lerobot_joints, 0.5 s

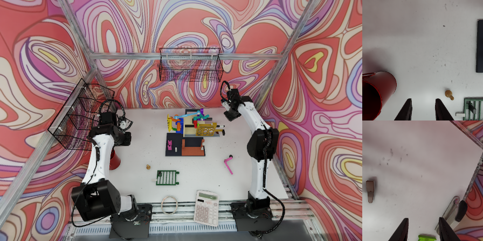R joints 7 127 123 -64 16 -23, 514 -292 155, 37 -23 -90, 37 -85 37, 35. L joints 12 79 74 -62 7 11, 309 348 201, 40 -4 -91, -1 -100 5, 27. Camera -123 65 890, 64 -2 -77, -2 -100 1
{"right_j1.pos": 7.0, "right_j2.pos": 127.4, "right_j3.pos": 122.8, "right_j4.pos": -63.6, "right_j5.pos": 15.6, "right_j6.pos": -23.2, "right_grip.pos": 39, "left_j1.pos": 12.4, "left_j2.pos": 78.8, "left_j3.pos": 73.9, "left_j4.pos": -61.6, "left_j5.pos": 6.8, "left_j6.pos": 11.1, "left_grip.pos": 29}

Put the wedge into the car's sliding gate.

{"right_j1.pos": 8.7, "right_j2.pos": 144.5, "right_j3.pos": 140.4, "right_j4.pos": -78.7, "right_j5.pos": 5.0, "right_j6.pos": -15.5, "right_grip.pos": 40, "left_j1.pos": 12.4, "left_j2.pos": 78.8, "left_j3.pos": 73.9, "left_j4.pos": -61.6, "left_j5.pos": 6.8, "left_j6.pos": 11.1, "left_grip.pos": 30}
